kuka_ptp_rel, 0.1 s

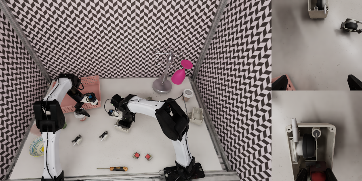R joints 42 114 83 -54 -1 -19, 287 -41 52, 5 8 -100, 88 -48 1, 28. L joints -8 138 126 -93 35 117, 397 157 100, -29 -53 -79, -88 48 0, 88. Camera -147 -36 874, 64 -9 -76, -14 -99 0

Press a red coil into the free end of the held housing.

R: PTP_REL {A1 0.13, A2 0.49, A3 0.18, A4 -1.65, A5 0.34, A6 -0.06}
R: GRIP(0.0)
L: GRIP(88.0)
